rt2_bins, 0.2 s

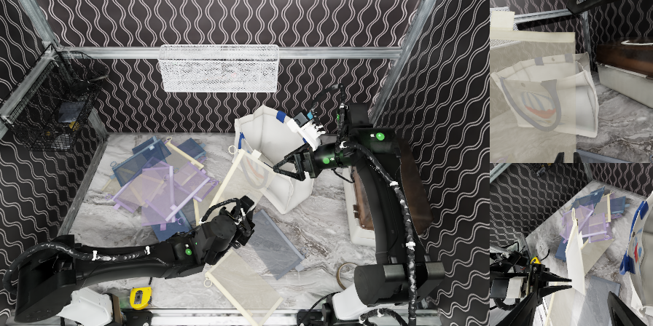R 301 -155 354, 24 82 -52, 76 -49 -43, 71. L 255 -72 210, 80 -54 -28, -59 -78 -18, 10. Camera -129 -55 885, 63 0 -78, 0 -100 0

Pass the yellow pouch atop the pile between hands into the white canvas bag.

0 131 136 123 128 127 127 64 128 128 129 128 127 128 255
